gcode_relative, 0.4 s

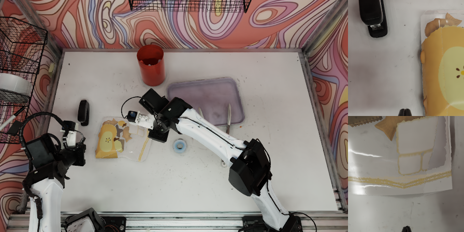R 320 108 80, 5 33 -94, 97 -23 -3, 0. L 268 368 87, 60 -8 -79, -10 -99 3, 0. Camera 34 34 906, 39 0 -92, 0 -100 0

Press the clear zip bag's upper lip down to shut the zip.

T1 G91 G1 X0.1 Y-6.3 Z7.2 A-0.2 B0.1 C-0.1 S0.0
T2 G91 G1 X0.4 Y-0.3 Z0.0 A-0.1 B0.1 C-0.2 S0.0
